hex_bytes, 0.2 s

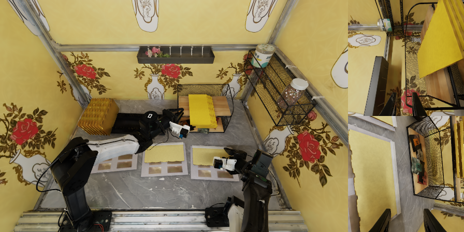R 245 679 324, -33 54 78, 13 -79 60, 43. L 31 549 480, 75 2 66, -2 100 -2, 19. Camera 799, 0 77 64, 100 1 0

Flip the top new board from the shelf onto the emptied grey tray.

8008008008008008007ED7DB8D387583480C807C53
